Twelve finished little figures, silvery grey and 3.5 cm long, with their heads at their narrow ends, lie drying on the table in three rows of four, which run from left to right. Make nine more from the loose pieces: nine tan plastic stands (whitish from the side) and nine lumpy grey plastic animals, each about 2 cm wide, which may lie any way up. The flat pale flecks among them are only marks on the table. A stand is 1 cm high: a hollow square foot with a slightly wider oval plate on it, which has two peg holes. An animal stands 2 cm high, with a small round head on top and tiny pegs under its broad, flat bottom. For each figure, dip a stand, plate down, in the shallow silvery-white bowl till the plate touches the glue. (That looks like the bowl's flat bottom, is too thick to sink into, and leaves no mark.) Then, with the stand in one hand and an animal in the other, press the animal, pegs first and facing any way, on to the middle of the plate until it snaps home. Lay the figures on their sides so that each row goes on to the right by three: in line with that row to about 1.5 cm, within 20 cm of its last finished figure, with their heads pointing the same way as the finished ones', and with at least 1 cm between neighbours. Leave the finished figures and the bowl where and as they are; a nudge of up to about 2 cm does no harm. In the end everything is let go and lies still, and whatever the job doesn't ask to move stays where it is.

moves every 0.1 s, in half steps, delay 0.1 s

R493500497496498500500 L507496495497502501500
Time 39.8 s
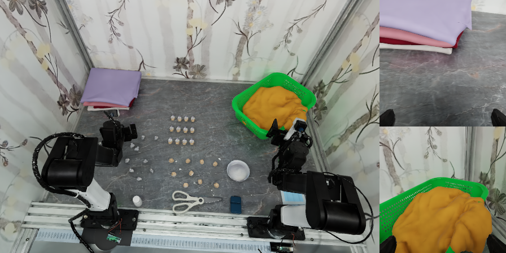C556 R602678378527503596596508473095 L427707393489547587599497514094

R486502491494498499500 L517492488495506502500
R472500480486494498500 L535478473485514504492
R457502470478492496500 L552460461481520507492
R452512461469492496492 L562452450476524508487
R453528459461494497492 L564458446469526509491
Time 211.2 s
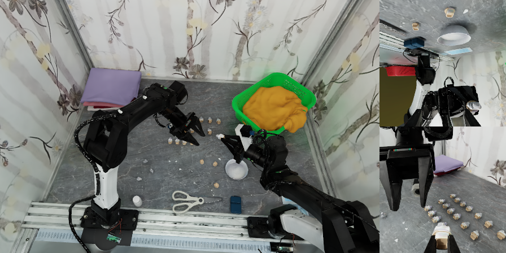C556 R535676360422515561562503579013 L513678357571556459553496585038

R512554568490550493500 L425542499554498535500
R518552573491556496500 L423542503558498537500
R521536577496560498500 L423542507559500539506
R522522579501562498500 L424542510559500539506
R520510583504562500500 L423542512558502541500
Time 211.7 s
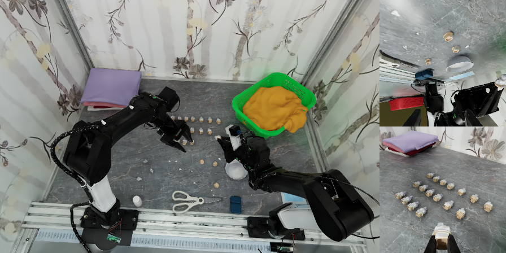C556 R535693368443532575580505559013 L501686354560577476555483582042

R519502585505564503500 L426540511557502543500
R519506580505564503500 L429536514557502543500
R522512575505564503500 L430532517556502545500
R522516570505562503500 L430530520556502545500
R523520567505562503500 L430528522555502547500
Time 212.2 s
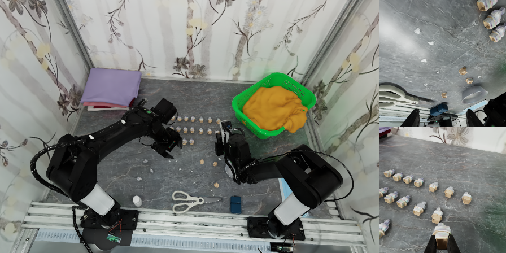C556 R535702381473539588596500530013 L490694351540592496562476575043

R521528561506550505500 L430526522554502548500
R520532550506540505500 L431520522552502545500
R520526536506528505500 L443510526544500537500
R514516527510518507500 L445506527543500536500
R508506526513512511500 L448504526541500535500
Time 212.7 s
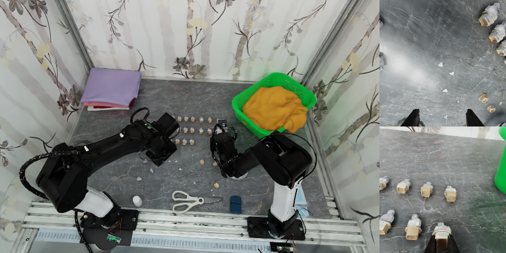C556 R538713389495542591600496507013 L481701350518597515571476567043

R504504524513508511500 L448506521539500534500
R503498521511506510500 L454500522532498526500
R500488518511506510500 L459494525531498524500
R502488514509506509500 L462492524530498521500
R505490513507506508500 L464494518529498523500
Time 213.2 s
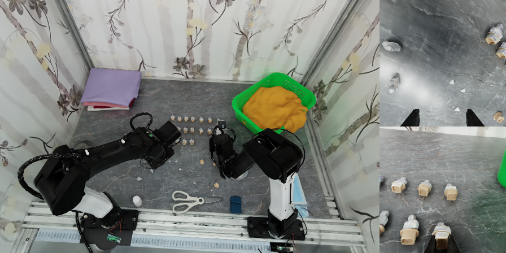C556 R537716390496540591600497505013 L476704350505596526575479563043

R505492513508506506500 L463494517527498522500
R505492513508506506500 L463494517527498522500
R505494513506504505500 L462494519527498522500
R504492511506504505500 L467490517524498518500
R504492511506504505500 L473484520523496513500
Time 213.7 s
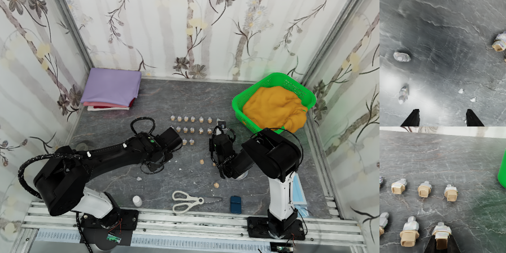C556 R537716390496540592600498505013 L473707349497595532578482560043

R504492511506504505500 L477482520520496510500
R504492511506504505500 L478482518518496509500
R505492509505504504500 L479484516516496508500
R505492507505504504500 L479484516515496510500
R502494505 L480486515514496509500
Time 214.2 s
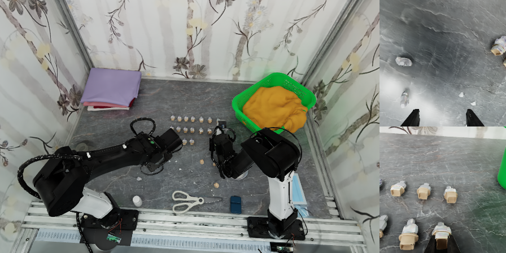C556 R537715391497538592600499504013 L472706350496593536578481559043

R501496503 L485490513510498507500
L488496507506498505500
L494498504
hold
hold
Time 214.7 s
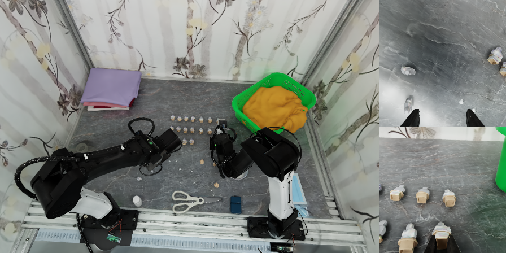C556 R537715392497537593600500503013 L470704352492591540578480559043

hold
hold
R500502500498500499514 L487510496507502512500
R500502500498500499514 L471518495516502528500
R500502500498500499509 L459526493523502540500
